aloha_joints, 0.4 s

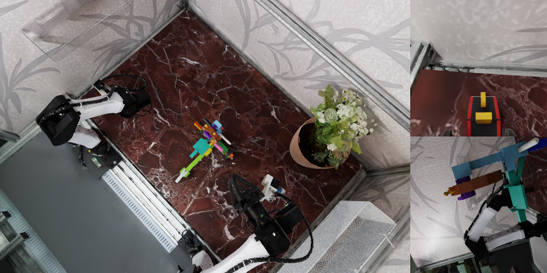R joints -10 84 87 -88 -82 19, 269 -182 356, 19 97 -14, -27 -9 -96, 46. L joints -4 85 40 -62 -59 -108, 174 434 93, -9 86 -50, 100 9 -2, 39. Camera 179 -152 1166, 15 15 -98, 71 -70 0
[-0.074, 1.480, 0.690, -1.077, -1.023, -1.891, 0.41, -0.171, 1.469, 1.521, -1.534, -1.428, 0.340, 0.49]

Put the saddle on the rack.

[-0.017, 1.465, 0.654, -0.943, -1.038, -1.778, 0.40, -0.171, 1.469, 1.521, -1.534, -1.428, 0.340, 0.49]
